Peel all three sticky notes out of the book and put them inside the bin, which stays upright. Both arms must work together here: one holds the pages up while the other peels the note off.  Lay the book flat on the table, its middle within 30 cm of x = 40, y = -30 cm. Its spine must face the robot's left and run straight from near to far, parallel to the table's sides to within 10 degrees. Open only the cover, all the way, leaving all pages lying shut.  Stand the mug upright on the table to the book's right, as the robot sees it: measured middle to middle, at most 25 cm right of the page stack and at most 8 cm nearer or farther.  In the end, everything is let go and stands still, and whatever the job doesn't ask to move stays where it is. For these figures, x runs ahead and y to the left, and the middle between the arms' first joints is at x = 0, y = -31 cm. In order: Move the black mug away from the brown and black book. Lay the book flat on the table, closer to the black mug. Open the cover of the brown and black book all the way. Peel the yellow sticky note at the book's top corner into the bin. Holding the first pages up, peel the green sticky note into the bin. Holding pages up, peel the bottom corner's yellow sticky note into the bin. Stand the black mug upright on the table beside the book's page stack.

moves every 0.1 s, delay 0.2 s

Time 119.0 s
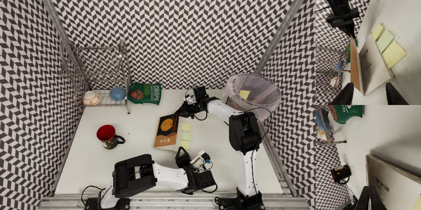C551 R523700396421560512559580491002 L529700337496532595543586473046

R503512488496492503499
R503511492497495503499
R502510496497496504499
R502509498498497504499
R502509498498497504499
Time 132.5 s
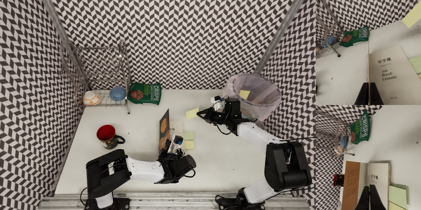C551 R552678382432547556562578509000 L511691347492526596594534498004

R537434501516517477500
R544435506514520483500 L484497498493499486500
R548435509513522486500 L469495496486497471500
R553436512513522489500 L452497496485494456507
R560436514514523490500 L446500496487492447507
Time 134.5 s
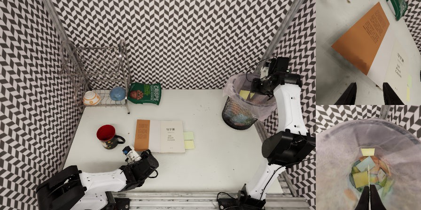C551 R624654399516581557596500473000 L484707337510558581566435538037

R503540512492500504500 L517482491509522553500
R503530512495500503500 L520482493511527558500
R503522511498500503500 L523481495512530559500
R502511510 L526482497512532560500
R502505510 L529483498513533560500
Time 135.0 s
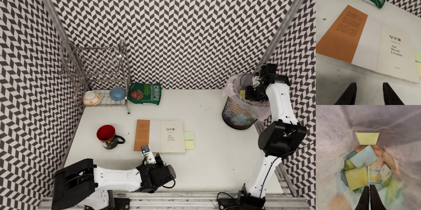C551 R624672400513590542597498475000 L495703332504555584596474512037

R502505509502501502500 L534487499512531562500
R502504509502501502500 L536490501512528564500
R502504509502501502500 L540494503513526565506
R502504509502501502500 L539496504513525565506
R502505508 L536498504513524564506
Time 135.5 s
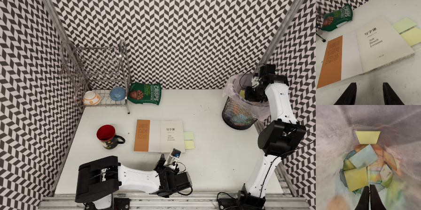C551 R624672400512590541597498475000 L511702330504548588587542473039

R501503507 L536498504513523562500
R501500505 L531496504513520555500
R501497504 L527495504512517548500
R501497502 L519492503510513536500
R501498501 L516490503508509526500
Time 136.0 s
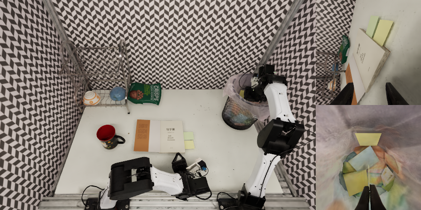C551 R625674402512590542597499474000 L526706331501539592528588462045

L510489502506505516500
L507490501505503509500
L503491500505501506500
L502492500504501504500
L502492500504500503500
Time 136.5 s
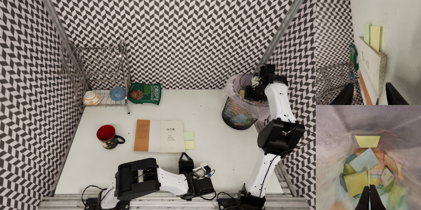C551 R625674402512590543597500474000 L531706331501536593500593464045

L502492500504500502500
L502493500504500501500
L500496500
L500498500
hold
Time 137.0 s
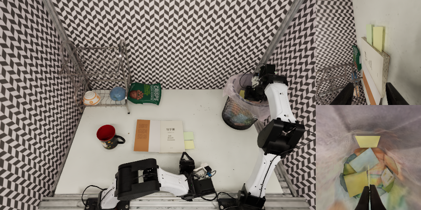C551 R625674402512590543597500474000 L531705331501533595498595467045

hold
hold
R500500499500500500522
R500500499500500500522
R500500499500500500516
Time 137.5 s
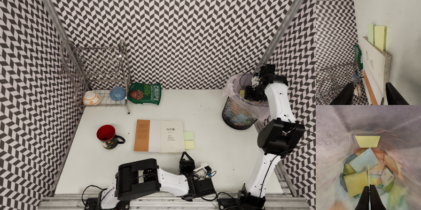C551 R625674402512590543597500474003 L531704331501531595497595469045

R500501500
hold
hold
R498473494507500498505
R497445489513500496505
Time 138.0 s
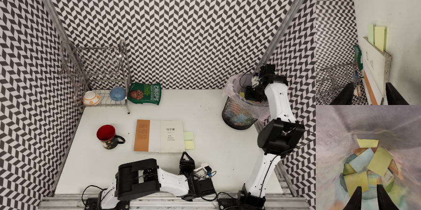C551 R625674402512590543597500474022 L531704331501531595498595469045

R495421483522501495506
R495403481530502494500
R494409480534503495500
R495422485535504496500
R486441490532503500500
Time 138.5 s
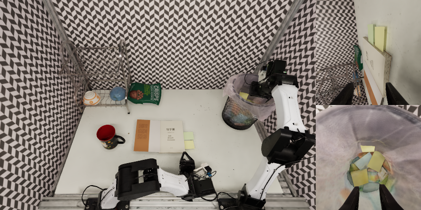C551 R623654397516579559596501473029 L531704331501531595498595469045

R477450494531501503500
R452461495527496509500
R430468494524491514500
R416477493522487518500
R416485491521486521500
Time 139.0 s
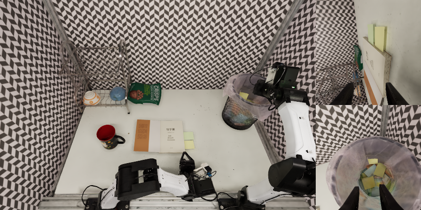C551 R615638389516557581595512473029 L531704331501531595498595469045

R425500489513485524500
R432510489508484525500
R443527488498481527505
R448543485490478529505
R453554483484475530505
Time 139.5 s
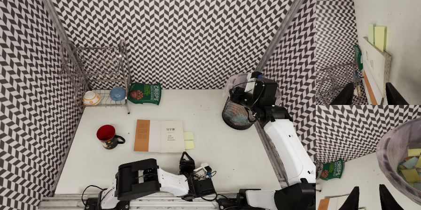C551 R585642384486547587592539493031 L531704331501531595498595469045

R454560481482473530500
R456566481480472531500
R455569480480470531500
R455567478480470531506
R456563478482470531506
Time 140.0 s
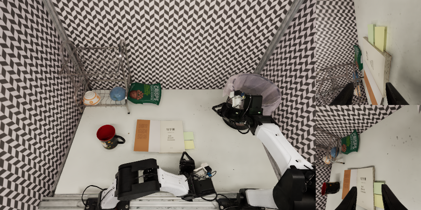C551 R570670377446556563572569501036 L531704331501531595498595469045

R462557480486474528505
R469553483490477525500
R478547488497484517500
R485544492503489511500
R490530495507493506500
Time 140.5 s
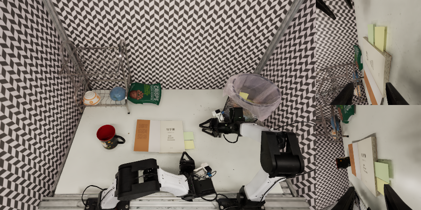C551 R557701370416546528545589492043 L531704331501531595498595469045

R493520499508495504500
R494510501508496503500
R494509500506496503500
R495507497504497502500
R495504495502497502500
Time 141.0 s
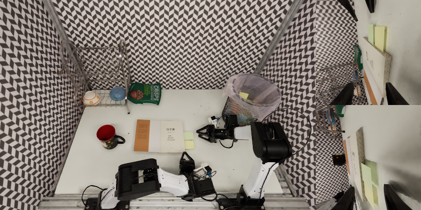C551 R556713370412540525541591495043 L531704331501531595498595469045

R495502494502497502500
R495502494501497502500
R495502494500497502500
R495502494500497502500
R496502494
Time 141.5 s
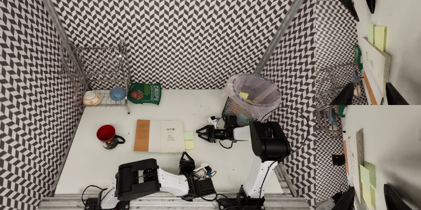C551 R556714370412539526540592498043 L531704331501531595498595469045

R497502495
R497502496
R498502497
R499502498
R500502499
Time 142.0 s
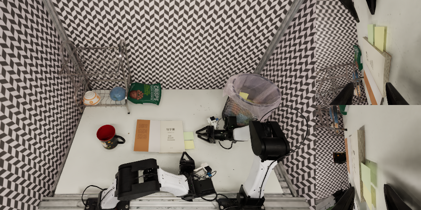C551 R555714369410537524538592500043 L531704331501531595498595469045

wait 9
R497500500
R494499501499499499500
R489499501
R486500501
R484500502
R484500503
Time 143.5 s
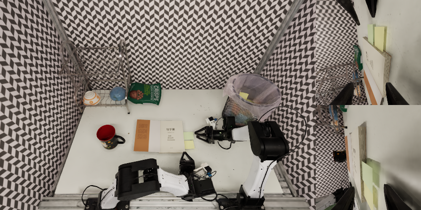C551 R552714368410537522538593500043 L531704331501531595498595469045

R487497503
R489494504
R494492504500503499484
R498490504500503499484
R500486505502502500478
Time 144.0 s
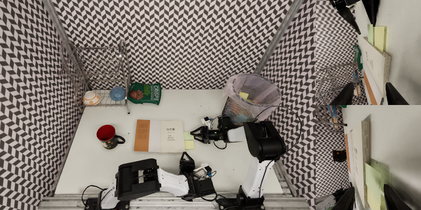C551 R546714368410538520538592499040 L531704331501531595498595469045

R501480508504502501486
R500479508505501501485
R500478509506501501492
R500479508507500500491 L499505506
R500481509506500499495 L499509511
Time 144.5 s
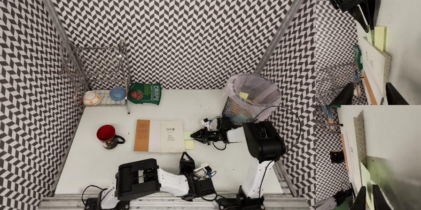C551 R546715367411540520540591494007 L531704331501531595498595469045

R499481508506501492500 L498513516
R500486508504502484500 L497514518499501502500
R499484507504502479500 L497510519
R499483507505502477500 L500506517
R499484506504502477500 L502503515
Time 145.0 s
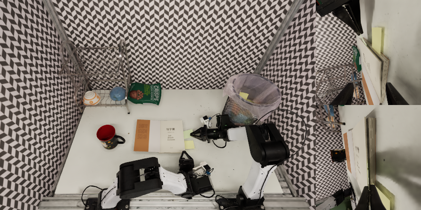C551 R544710367413545520545589498000 L531708335501532595498595468045

R499484505504501477500 L501503515
R498483504504501477500 L500503511
R498483504504501477500 L499502507
R501485504504501483500 L499502503
R503488504504501490500 L498502502
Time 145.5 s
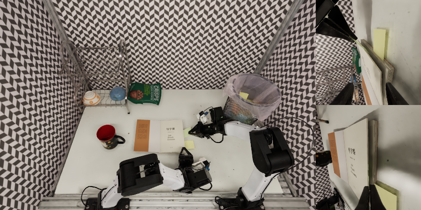C551 R542707367429568520569572500000 L531709340502532595498595468045

R505490504503502496500 L497502502
R504490504503501498500 L497502502
R504490504503501499500 L498502502
R503490505504501499500 L498501502
R502490505503501499500
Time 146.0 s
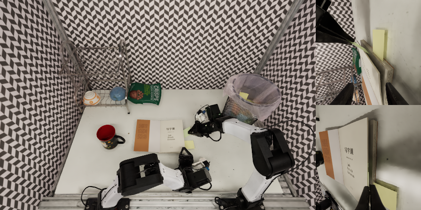C551 R541706367436574520576565501000 L531709340503532595497595468045

R500491505503501500500
R499491505503500501500
R498492505503500502500
R497493505503499503500
R496494504503499503500
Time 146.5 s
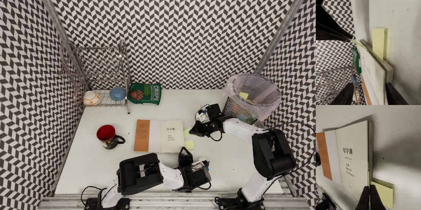C551 R543705367440577521579562500000 L531709340502532595497595468045

R496494503502499503500
R496495503502499503500
R496496502
R497497502
R498498501
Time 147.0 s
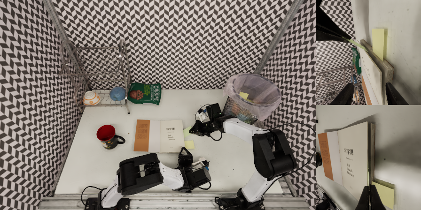C551 R543704368439576522578563501000 L531709340502532595497595468045

hold
hold
hold
hold
L500500505500501500500
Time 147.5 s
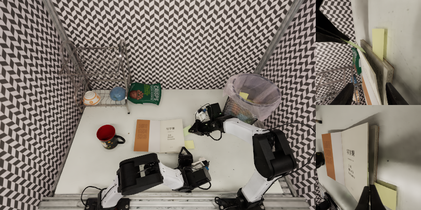C551 R542704368437574523577564502000 L531709340502532595497595468045

L499500511500502500500
L499500514
L502497515
L506494513501502498500
L507494511501502498500
L506492508
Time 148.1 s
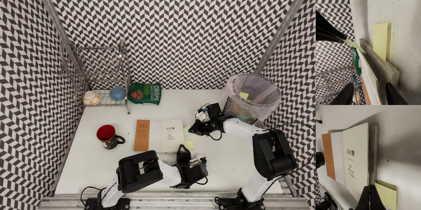C551 R542704368437574523577564502000 L529710345502533595496594467045

L505490506
L499483504500496486500
L494476503500489472500
L486467503499485460489
L481460502498482453489
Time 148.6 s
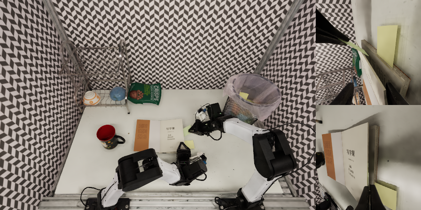C551 R542704368437574523577564502000 L529709347502533594503594467045

L475460501499480451488
L471465500498478452494
L468475499499477457494
L467481499499475461500
L466484498499474464500
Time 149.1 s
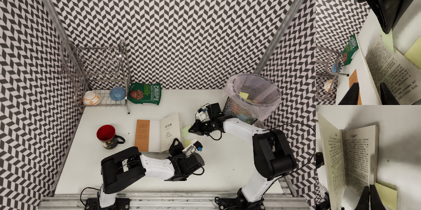C551 R542704368437574523577564502000 L522696349499534594555579472029

L467482499500474466500
L479483499501480472492
L491487499502487477492
L498491499502493486490
L501493499502496491494
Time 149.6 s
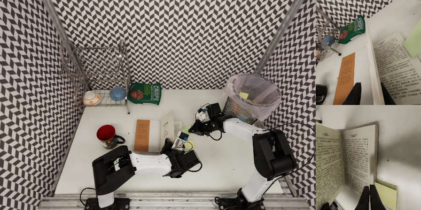C551 R542704368437574522577564502000 L512694349487540591587548491020

L501493500502498495484
L501493500501499497486
L500494500
L501496499
L501496499
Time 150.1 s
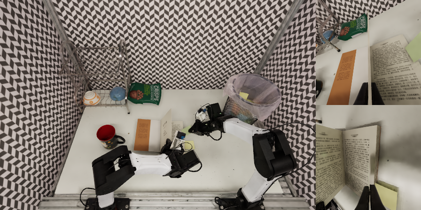C551 R542704368437574522577564502000 L512694349486540591590543495003

L501496499
L501496499
L501496499
L502496499
L501497499
L501497499
L501497499
L501497500
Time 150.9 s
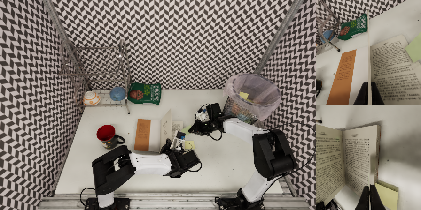C551 R542704368437574522577564502000 L512694349486540591591542495003

L501498500
hold
hold
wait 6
R503492500
R507483500
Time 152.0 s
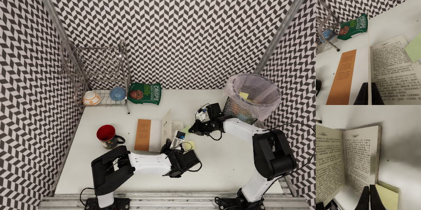C551 R542704368437574522577564502000 L512693348487540591591541495003

R512470501
R516458502
R518443500512503499500
R519435496521507499500
R522428495530511498500 L500499501501500500518
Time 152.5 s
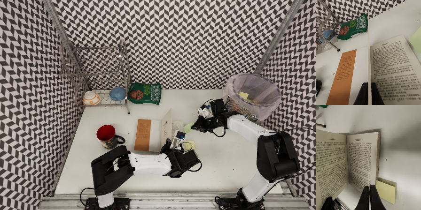C551 R546695370438574525577564501000 L512693348487540591591541495003

R525427500535515497500 L500499501501500500518
R531431512534518495500 L500499500501500499514
R536432521532521494500
R543433529525522492500
R548430532521524491500
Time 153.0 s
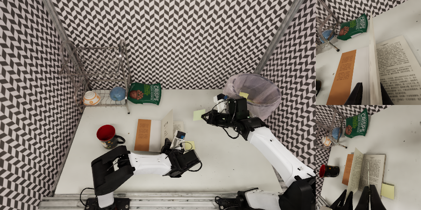C551 R554664368446559560580558515000 L512693349487540591591541495020

R553424535519524491500 L508506500498510515500
R555429533516523490500 L518512499496521530500
R561447531511523488500 L527519498493529543507
R565461529508522486500 L531528497492533550507
R572478525499520483500 L533541495492533555507
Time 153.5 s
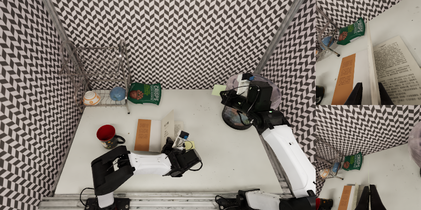C551 R572633380472540587588548506000 L515692349491539592584552487022

R578487523493518480500 L533549495493531557500
R584498521488516478500 L533545491496531555500
R586509517485515477500 L532537488498532551500
R574528515480510479500 L523524482498524535500
R561540515476507482500 L516516479499515520500
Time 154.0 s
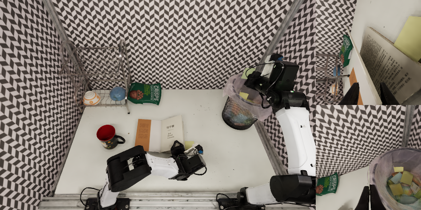C551 R603621390505542590594529482000 L525705348498542591525588460030

R537560515471500489500 L509509475502507510509
R521575515467496495500 L505504473505503506509
R510583513466495499500 L501499472508501505514
R506585511467495501500 L498495473511499503510
R505578508472496502500 L495497483509497502506
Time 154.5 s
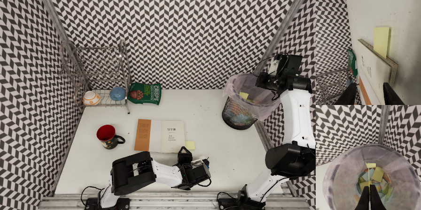C551 R623638398517566573596507471000 L531706338506540591498592460040

R504570507477497502500 L493501493506497502500
R503556506483498502500 L492505499503496502500
R503546507487499501500 L494506500502497502500
R503532506492499500500 L495507500501498502500
R502524505494499500500 L496507501
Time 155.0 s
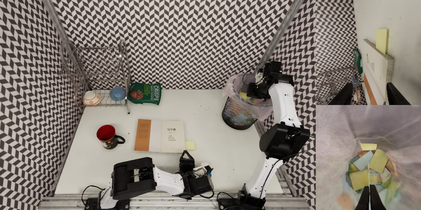C551 R624666401512587549596502473000 L532704333506533594497594467048

R501515504496499500500 L497507500
R501512503 L498506500
R501510503 L498504500
R501509502
R501509502
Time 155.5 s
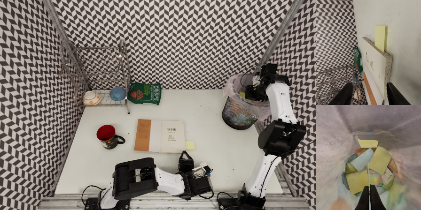C551 R625671402511589544596501473000 L531705333504532595496595468048

R501509503
R500508502
R500506501
R500502500
hold
hold
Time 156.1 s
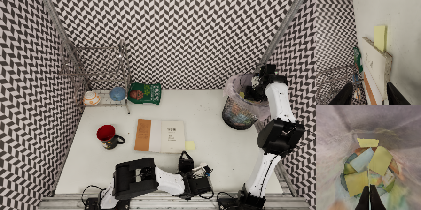C551 R625674402511590543597501474000 L531705333504532595496595468048

R499500500500500500522
R499500500500500500522
R500500500500500500516
hold
hold
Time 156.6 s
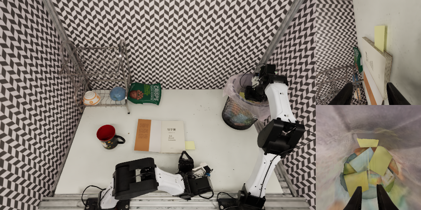C551 R625674402511590543597501474021 L531705333504532595496595468048

hold
R498473495507500498506
R497445489514500496506
R496422484522501495505
R495404481530502494500
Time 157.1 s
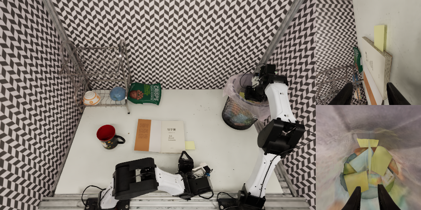C551 R625673402511590543597500474026 L530705333504532595496595468048

R494408482535504494500
R494420486536505496500
R487438491534504500500
R480446495533502502500
R456459495528497509500
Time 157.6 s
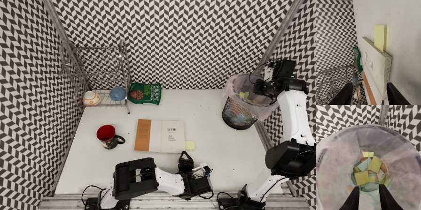C551 R622644393518570569596503472029 L530705333504532595496595468048

R435466494525492515500
R422474492523488519500
R419482489522487522500
R426495486516486524500
R433503484510485525500
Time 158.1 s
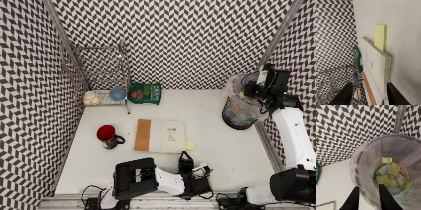C551 R602637388506553585596520481029 L530705333504532595496595468048

R444517480499481527500
R450530476490477528500
R454543471484473529507
R457553466480471529507
R459560462477470528506
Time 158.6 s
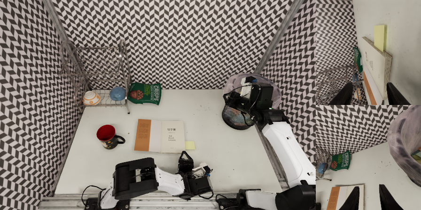C551 R579648381473552581588547500030 L530705333504532595496595468048

R458562461476468529500
R457563460475467529500
R458562458475467529500
R459559457476467529505
R462556457477468530505
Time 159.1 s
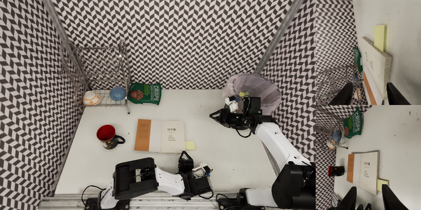C551 R565675369433558546567574504038 L530705333504532595496595468048

R468550462483474526500
R474544467488480523500
R481537476496487517500
R487538485500492512500
R492530490502496509500
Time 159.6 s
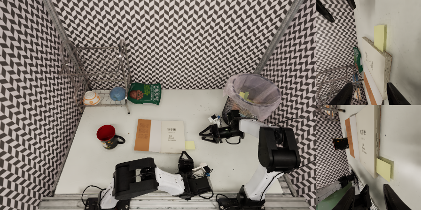C551 R555702357411545506544589496042 L530705333504532595496595468048

R493519495504498507500
R494509498504499506500
R494507498503499506500
R495504496501499506500
R495501494499499506500
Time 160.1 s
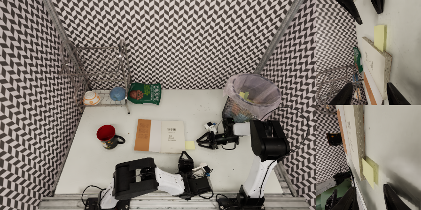C551 R554714355409541502541591498042 L530705333504532595496595468048

R496501493499499504500
R496501492498499503500
R496501492498499503500
R496501491498499503500
R497501492498499502500
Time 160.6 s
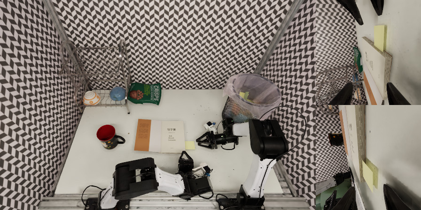C551 R553714356408538503538592500042 L530705333504532595496595468048

R497501494
R498501496
R499501497
hold
hold
